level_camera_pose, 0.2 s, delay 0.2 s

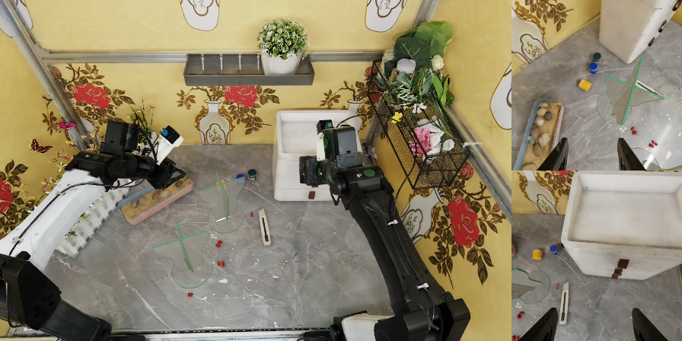R 159 582 506, -11 67 74, 99 3 12, 70. L -214 623 526, 53 68 51, 70 -1 -71, 44. Camera 894, 0 76 64, 100 -1 0
R540646377489567574599503512070 L447656382553568551570499429044

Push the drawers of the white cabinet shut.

R544644373494565576600500509070 L447656381553568551570499429044
